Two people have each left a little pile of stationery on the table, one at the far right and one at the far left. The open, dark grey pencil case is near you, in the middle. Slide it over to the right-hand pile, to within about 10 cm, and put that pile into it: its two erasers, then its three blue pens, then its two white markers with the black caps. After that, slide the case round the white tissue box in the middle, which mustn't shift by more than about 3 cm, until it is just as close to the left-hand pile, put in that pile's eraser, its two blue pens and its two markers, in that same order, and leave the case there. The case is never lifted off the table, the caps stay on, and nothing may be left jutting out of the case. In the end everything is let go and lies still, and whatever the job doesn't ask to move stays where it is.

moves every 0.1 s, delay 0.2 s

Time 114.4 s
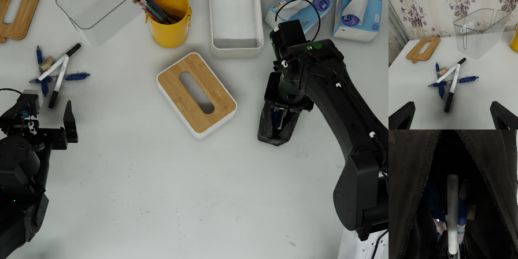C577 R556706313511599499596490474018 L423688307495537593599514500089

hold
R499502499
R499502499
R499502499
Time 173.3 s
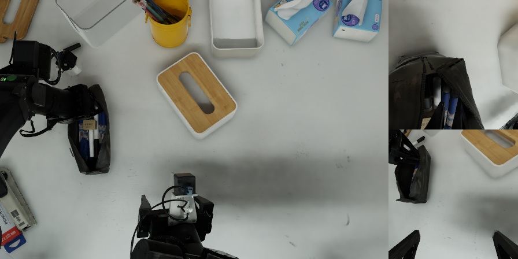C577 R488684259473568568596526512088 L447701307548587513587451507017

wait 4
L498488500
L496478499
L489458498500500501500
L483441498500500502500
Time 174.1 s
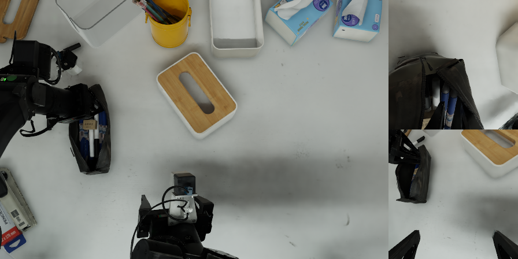C577 R488684259473568568596526512088 L447700307548587512587451507017

L471444499500501508500
L458456498498501513500
L457475493495501516500
L453493492492501520511
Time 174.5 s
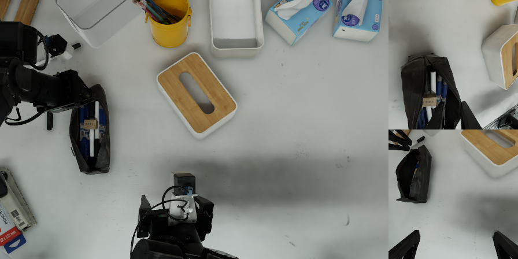C577 R488684259473568568596526512088 L442685312546588515588453505017

L451507493489501522511
L457513494490501519506
L458516494490501520500
L461516494492501520500
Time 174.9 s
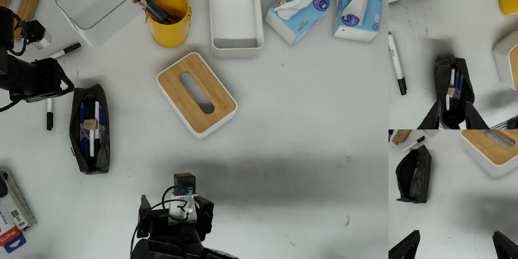C577 R488684259473568568596526512088 L431683313531594511594468507028

L463515498493502519500
L470511498495501515500
L473510498495501513500
L476509497496500512500
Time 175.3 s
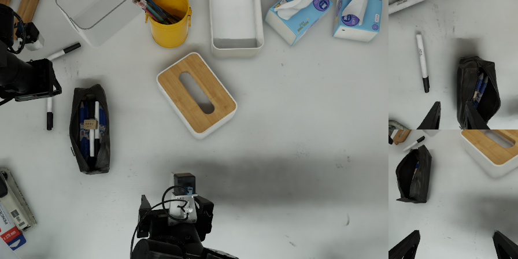C577 R488684259473568568596526512088 L424688314518598506598482507028

L477510498496500512500
L479510498496500511500
L480510499497500510500
L483507500498501508500
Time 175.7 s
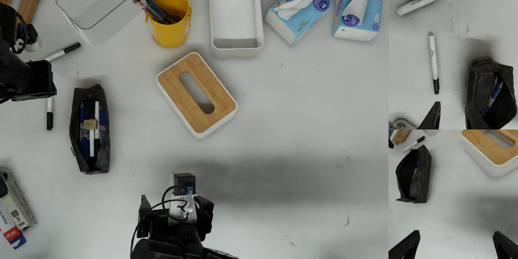C577 R488684259473568568596526512088 L421691313511599503599489507028

L484506500498501508500
L484508499497501508500
L484509499497500508500
L486507499498500507500
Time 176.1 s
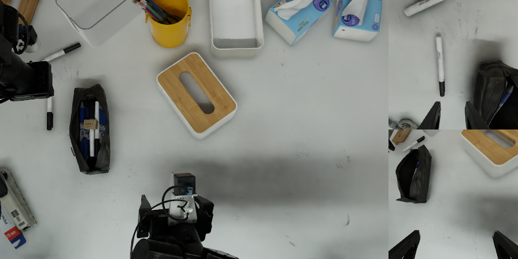C577 R488684259473568568596526512088 L419692314507600502600493507028

L488504499498500506500
L489502498498500505500
L490502497498500505500
L490502497498500504500
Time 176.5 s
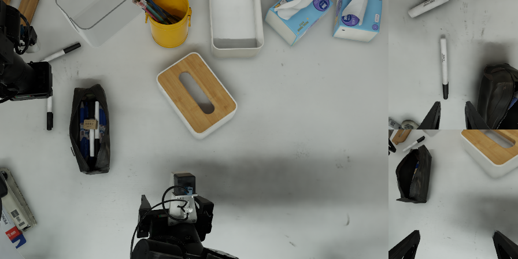C577 R488684259473568568596526512088 L418694314504600502600495507028

L490502497498500504500
L492502497498500503500
L494501497498500503500
L495500498
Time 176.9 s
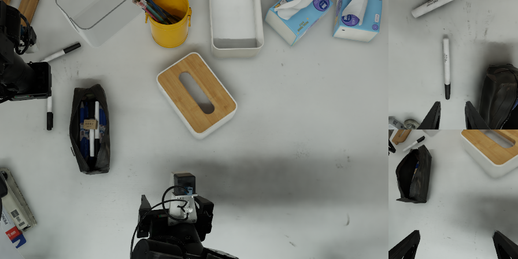C577 R488684259473568568596526512088 L417694314502600502600498506028

L497499498
L499499499
L500498500
hold
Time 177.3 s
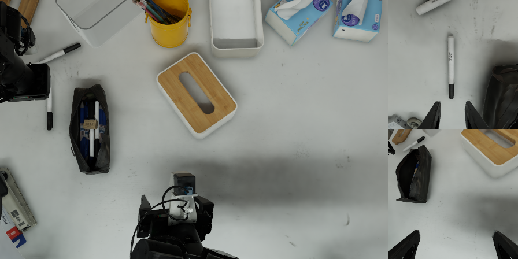C577 R488684259473568568596526512088 L416695314500600500600500506028

hold
hold
hold
hold
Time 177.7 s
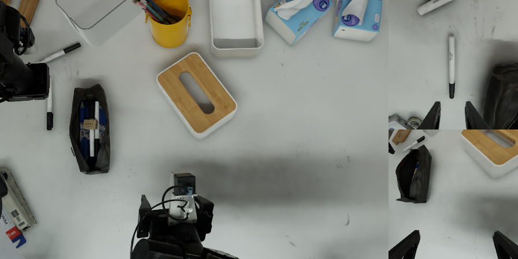C577 R488684259473568568596526512088 L416694314500600500600500506028

L500512501501501499500
L498524502
L498538503502501499500
L498546504503501500500
L500543505502501500500
L501536506
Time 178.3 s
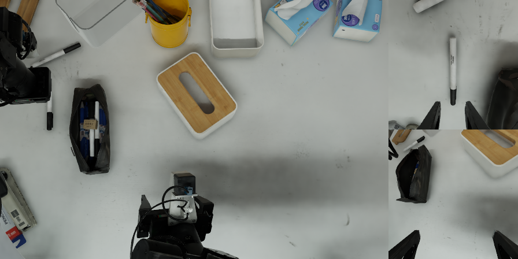C577 R488684259473568568596526512088 L415702313500600500600500506028

L501526506501500499500
L501522502499500499500
L501516500
L502510499
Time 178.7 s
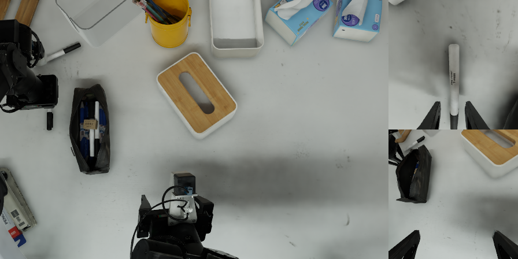C577 R488684259473568568596526512088 L415711314500600500600500506028

L501505500
L501505500
L501505499
L501505499
L501505499500500499479
L501505498500500500479
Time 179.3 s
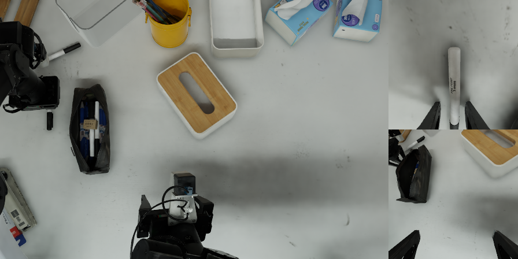C577 R488684259473568568596526512088 L415712314500600499600500506028

L501505497499500500491
L501505496
L501505495
L501505495
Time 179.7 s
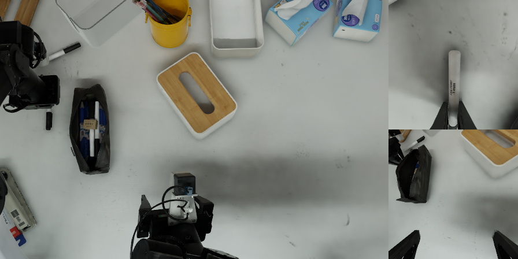C577 R488684259473568568596526512088 L415713315500600500600500505009

L501492495
L501480496499500500500
L506458494504499500500
L511437493509497501500
L517425493516496502500
L521424491519494502500
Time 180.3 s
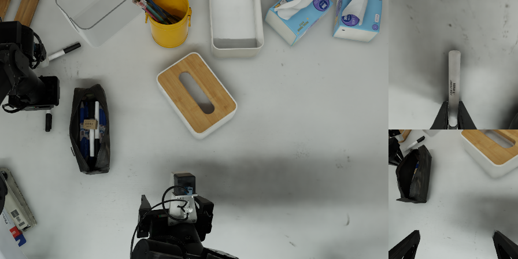C577 R488684259473568568596526512088 L415709313500600500600500506009

L521443490516495502500
L516462493512495501500
L507480497507495501500
L502487499505496501500
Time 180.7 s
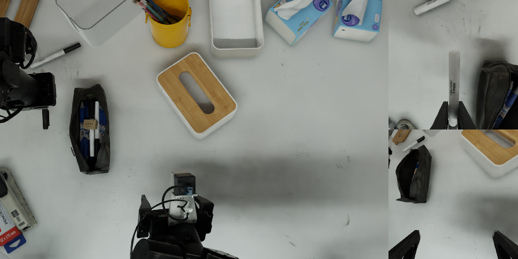C577 R488684259473568568596526512088 L421690310500599516600499509009

L501487502505498502500
L501486502505498502500
L502485502505499502500
L502485501504499501500
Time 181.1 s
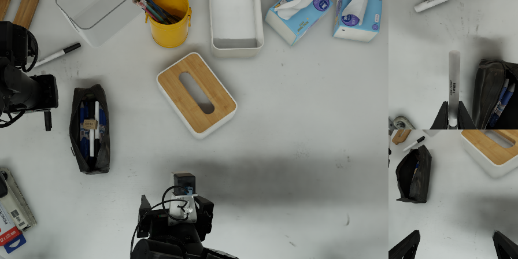C577 R488684259473568568596526512088 L421691309499599516599499511009

L502486501504499501500
L501490500
L500495500
hold
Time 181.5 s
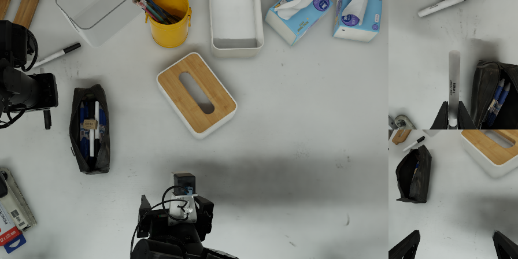C577 R488684259473568568596526512088 L422687310498598520599500512009

hold
hold
L506501496498500504500
L512500493497500507500
L522499486494499514500
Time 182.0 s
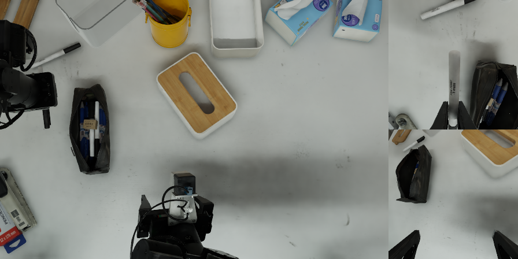C577 R488684259473568568596526512088 L422687310497598520599501513009

L527498481492498519500
L528497477491496523500
L525496478491495525500
L519502479490493526500
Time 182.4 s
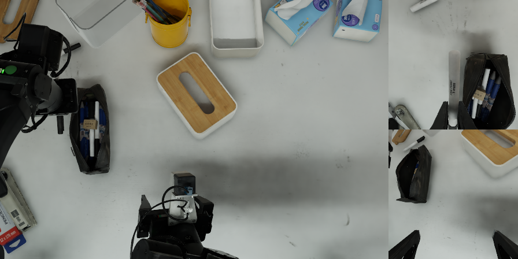C577 R488684259473568568596526512088 L434686305483597517598516509009

L515509478489492526500
L506521480490493522500
L499528484492494517500
L492524490494495512500
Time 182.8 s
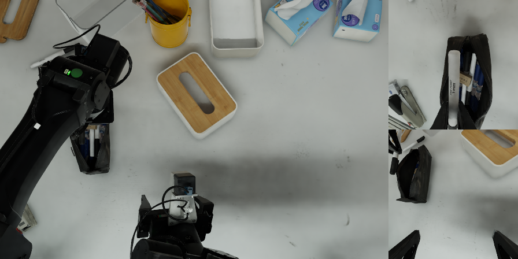C577 R488684259473568568596526512088 L444687300462592510593537509009

L489526493495495508500
L490527496495497506500
L491528497495498505500
L492524498496499504500
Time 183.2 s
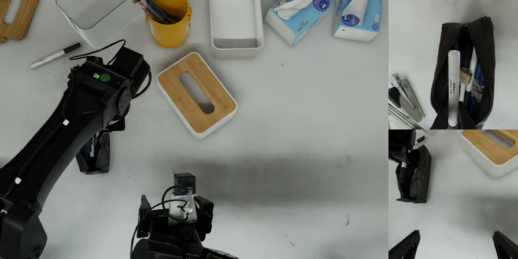C577 R488684259473568568596526512088 L444692297456590507590543511009

L490521498496499504500
L488518498497499504500
L487517498497499504500
L487515498496499504500
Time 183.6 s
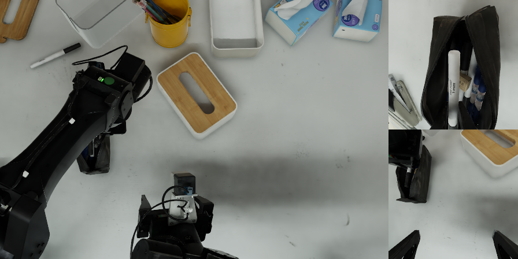C577 R488684259473568568596526512088 L444697297455589506589544511009

L486513498496499503500
L485512498496500503500
L483513496496500504500
L486511496496501504500
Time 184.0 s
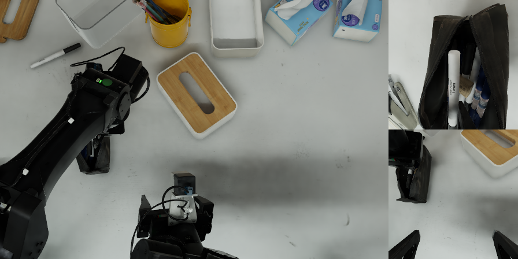C577 R488684259473568568596526512088 L442699297455589506589544512009

L489507497497501503500
L492504499497501503500
L492504498497500503500
L492503498497500503500
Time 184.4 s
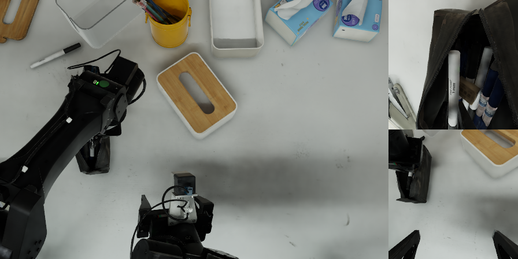C577 R488684259473568568596526512088 L440701297455589505589545512009

L492503498497500503509
L492503498497500503509
L494503497497500502506
L497504497497500502500
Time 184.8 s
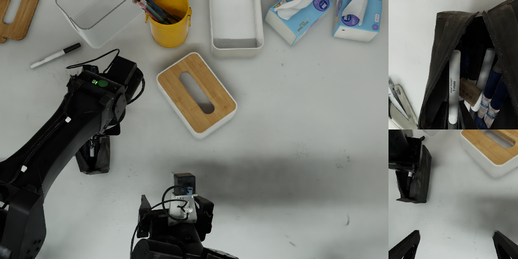C577 R488684259473568568596526512088 L439701297454588505588545512017

L499504497497500501500
L500503497
hold
hold
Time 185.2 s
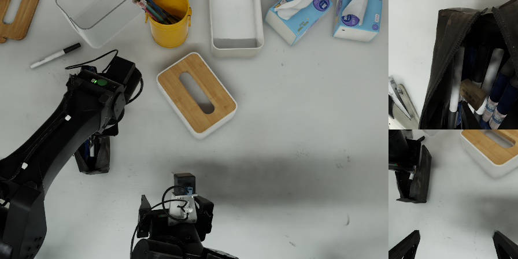C577 R488684259473568568596526512088 L438702297452588503587547511017

hold
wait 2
L505488501
L508477501
L509460505500503497500
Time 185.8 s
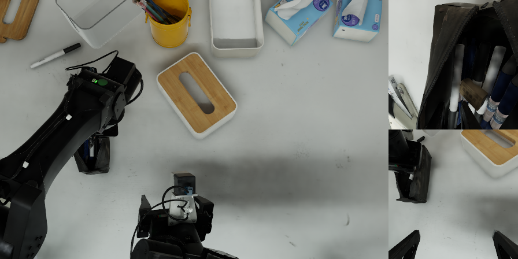C577 R488684259473568568596526512088 L438702296452588502587548510017

L510450506500505495500
L501459510498512490511
L491472511497517487511
L483485514497520484506
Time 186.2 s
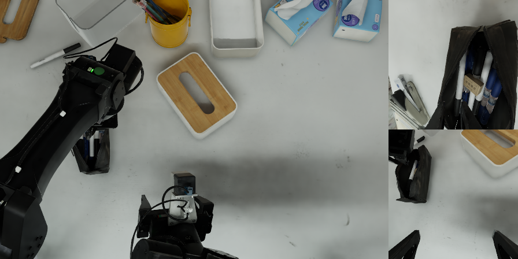C577 R488684259473568568596526512088 L440690300454589505589545507022

L480490520499522482500
L484493524501525481500
L488494526503527481500
L490494528506529481500
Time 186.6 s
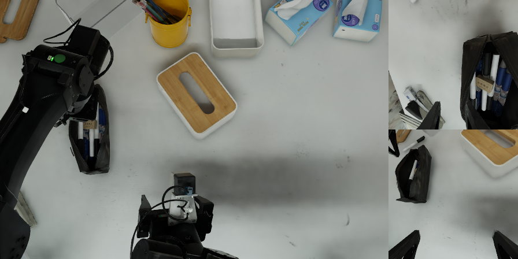C577 R488684259473568568596526512088 L431688304467594505594533490028

L490492530508529481500
L490491531510529482500
L490489533511529482500
L491489534513529482500
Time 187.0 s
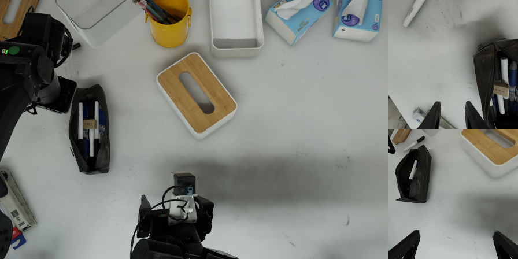C577 R488684259473568568596526512088 L423689310484598509593518469028

L491489537514529482500
L491493538515529483500
L491498538515529484500
L492501536515529484500
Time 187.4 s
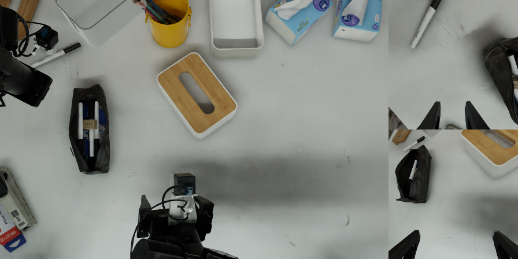C577 R488684259473568568596526512088 L416687317501599517586508449028

L492500536517529484500
L491499536519529484500
L492499536520528485500
L498496529517522488500
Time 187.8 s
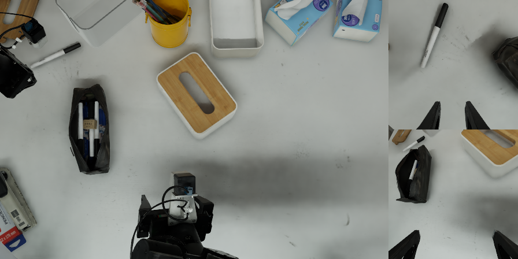C577 R488684259473568568596526512088 L409691324519596522573501431028

L500496527517520489500
L501495524516518490500
L500496525516517490500
L500496519513513491500
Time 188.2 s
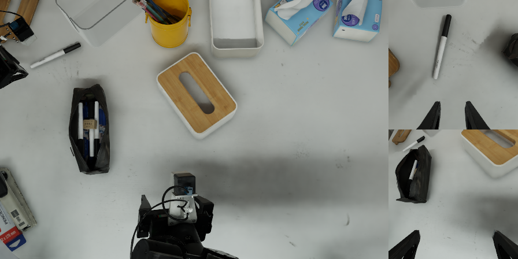C577 R488684259473568568596526512088 L405693329531591526560503420028

L501496516512511491500
L502494516512510492500
L502494517512510492500
L501495516512509492500
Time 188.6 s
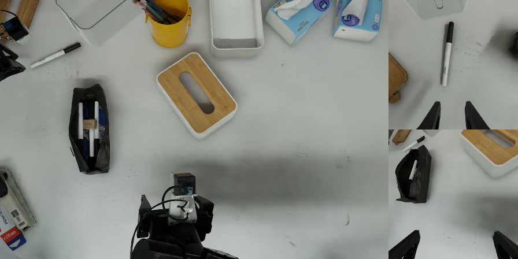C577 R488684259473568568596526512088 L403694333538588529552506415028

L502495513510508492500
L502495512510507493500
L502494513510507493500
L504494512509506493500
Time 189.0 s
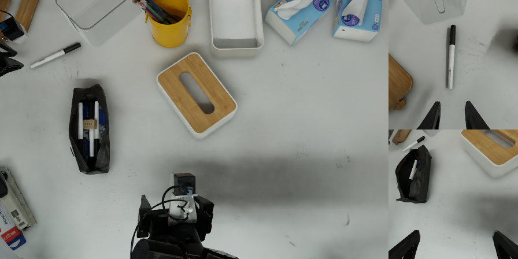C577 R488684259473568568596526512088 L401695335542585531547509412028

L504493511508504494500
L505493508506503494500
L506492508506503495500
L505492508506502495500
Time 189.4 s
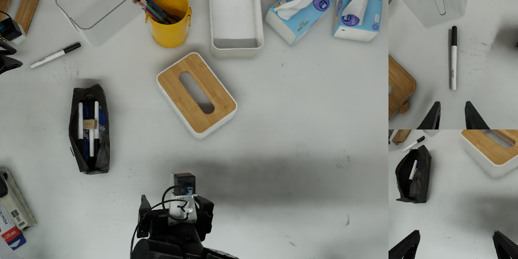C577 R488684259473568568596526512088 L401696336544584532544510411028

L505493508506502495500
L504494508505502495500
L503496506504501496500
L502497504503501498500
